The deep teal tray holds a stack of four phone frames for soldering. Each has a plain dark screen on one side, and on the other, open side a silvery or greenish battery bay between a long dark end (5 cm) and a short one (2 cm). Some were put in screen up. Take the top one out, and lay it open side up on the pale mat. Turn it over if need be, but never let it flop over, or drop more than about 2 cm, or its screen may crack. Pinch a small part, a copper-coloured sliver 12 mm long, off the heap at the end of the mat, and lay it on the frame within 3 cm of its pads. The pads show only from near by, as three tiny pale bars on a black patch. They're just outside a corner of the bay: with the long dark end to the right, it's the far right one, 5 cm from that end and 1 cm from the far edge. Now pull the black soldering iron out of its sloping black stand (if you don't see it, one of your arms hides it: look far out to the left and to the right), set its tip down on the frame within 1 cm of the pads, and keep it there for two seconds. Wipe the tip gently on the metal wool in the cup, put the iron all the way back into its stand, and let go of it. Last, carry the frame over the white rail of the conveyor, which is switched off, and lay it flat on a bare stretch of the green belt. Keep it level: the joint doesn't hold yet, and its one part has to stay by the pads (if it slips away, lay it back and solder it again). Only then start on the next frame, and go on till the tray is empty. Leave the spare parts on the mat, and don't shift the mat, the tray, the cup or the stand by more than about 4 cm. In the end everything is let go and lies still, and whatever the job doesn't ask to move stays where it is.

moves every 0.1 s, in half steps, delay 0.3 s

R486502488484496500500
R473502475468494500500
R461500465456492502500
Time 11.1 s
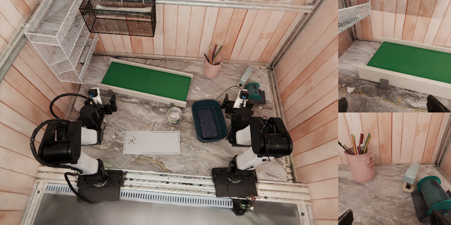C562 R585706384518515597598503481094 L417704386502520598600491500094

R455514463446490501500
R460546457432492501500
R461566448423494500500
R464562442423494500500
R464548440427494499500
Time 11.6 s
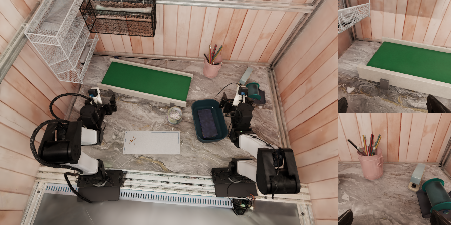C562 R578699381512526596599501487094 L417704386502520598600491500094

R466536438431496499500
R466530436433496498500
R468526436435496498500
R470526435435496498500
R467522434435496498500
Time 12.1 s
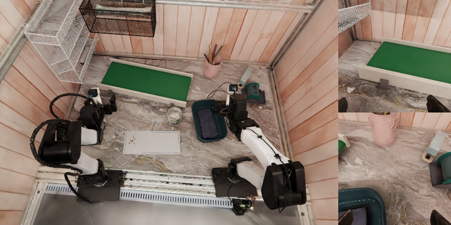C562 R569704373505561579600498495094 L417704386502520598600491500094

R465518432437494498500
R463514432439492500500
R463512432439492500500
R461510432437492500500
R461506432437492500500
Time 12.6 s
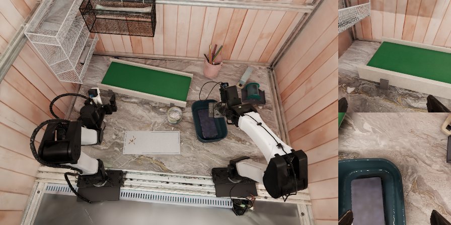C562 R562706365503585552600496502094 L417704386502520598600491500094

R461508432440494502500
R465508434446494501500
R472506441454496502500
R482510452466496500500
R491512461476498499500
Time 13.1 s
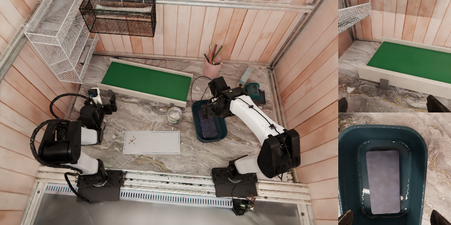C562 R554708357500598521600498509094 L417704386502520598600491500094

R494514469482498498500
R495516474486498498500
R495520476486498498500
R497522476486500498500
R497524474484500498500
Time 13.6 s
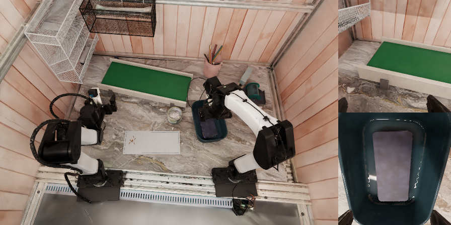C562 R551710352500600507599500511094 L417704386502520598600491500094

R499518476486500498500
R498514480490498499500
R500508482492498499500
R500508482492498499500
R500506484492498499500
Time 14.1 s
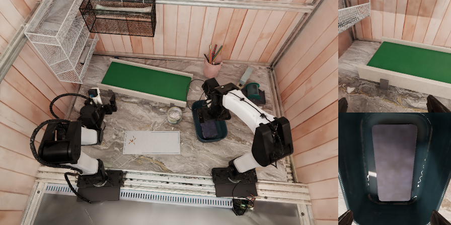C562 R550712351500600502599500511094 L417704386502520598600491500094

R500506484492498499500
R500506484492498499500
R500504488494500499500
R501502490
R501502492
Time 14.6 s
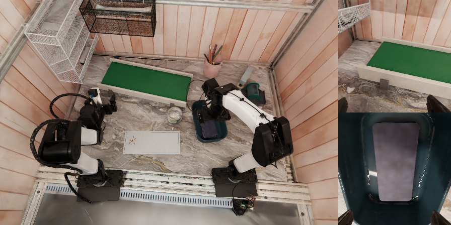C562 R550713351499600502599500511094 L417704386502520598600491500094

R501500496
hold
hold
hold
hold
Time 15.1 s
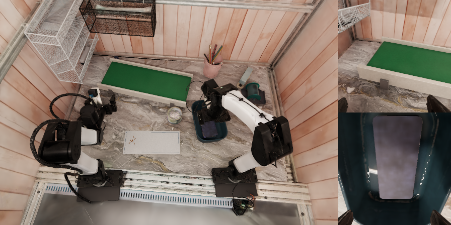C562 R550713349500600499599500512094 L417704386502520598600491500094

hold
R502512518
R502522532504502501500
R502522534
R500524530508500503500
R501526522508500503500
R502530514
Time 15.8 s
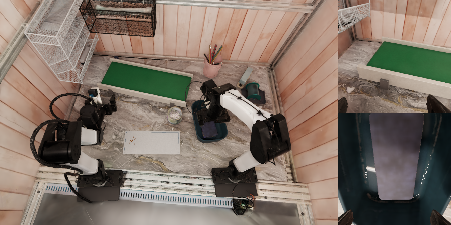C562 R550716350501600497599500511094 L417704386502520598600491500094

R501522512
R502518514504498501500
R501516512
R503520510
R505522507
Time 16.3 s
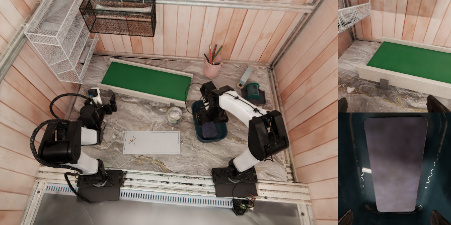C562 R550720351500600498599500510094 L417704386502520598600491500094

R505520507502498500500
R503516510
R503510510
R503506510
R503504510
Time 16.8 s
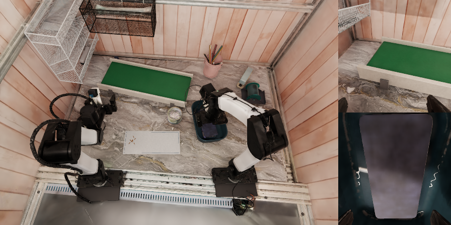C562 R550724351501600497599500511094 L417704386502520598600491500094

R503502510
R503502508
R505502507
R505502507
R503502506
hold
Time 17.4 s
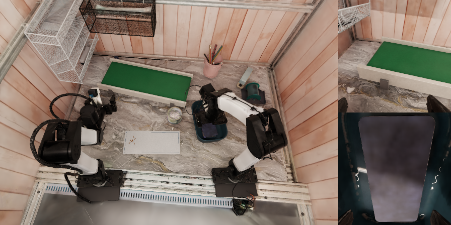C562 R550724351500600498599500511094 L417704386502520598600491500094

hold
hold
R500510502
R502518504500502500500
R503522506
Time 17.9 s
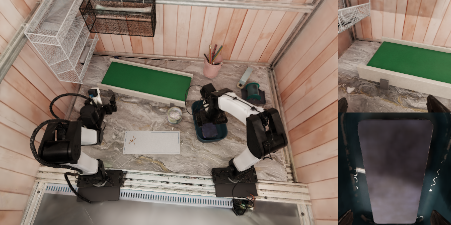C562 R550725352500600499599500511094 L417704386502520598600491500094

R501516508502502502500
R499514508
R500514504
R500516502
R500516500500500500500
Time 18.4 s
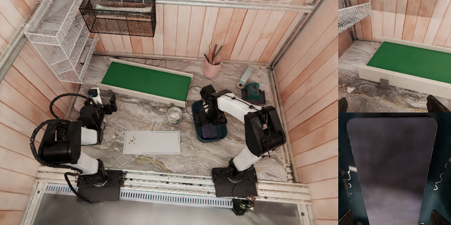C562 R551728352500600498599500511094 L417704386502520598600491500094

R500510502
R499504504
hold
hold
hold
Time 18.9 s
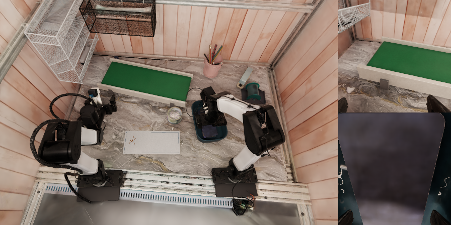C562 R551731352500600498599500511094 L417704386502520598600491500094

hold
hold
R500498502500500500464
R500498502500500500464
R500498502500500500481
R498498502500500502488
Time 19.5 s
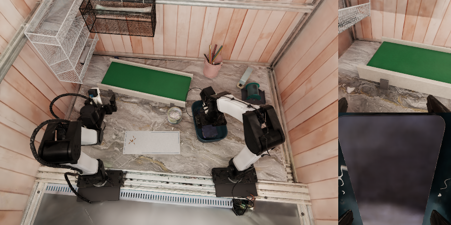C562 R551731352500600499599500511085 L417704386502520598600491500094

R498498502502500502488
R498498502502500502488
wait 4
R498488500
R498476500
R499448494498500500490
R501418490496500500490
R501416492
R494408501504496503490
R490410501507494505490
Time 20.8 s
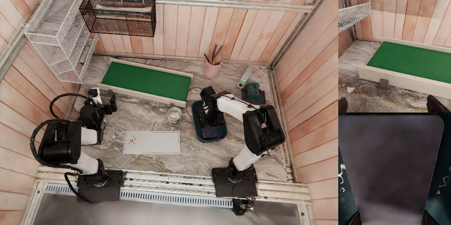C562 R551729352500600497599500511071 L417704386502520598600491500094

R485402506509492509490
R470410506518484518490
R460422499525476525490
R453442492528470531490
R445456493531468534490
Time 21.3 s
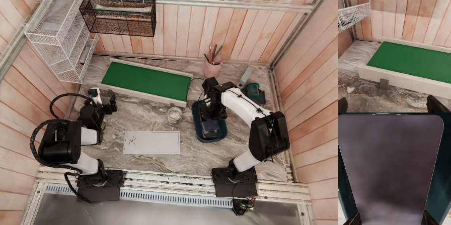C562 R549714354496600501599504513071 L417704386502520598600491500094

R439468496531466536490
R434470502535464538490
R431464509537464540490 L530490498502516498500
R429458511539464541490 L560480498504530498500
R439460516535472534490 L560478498504532498500
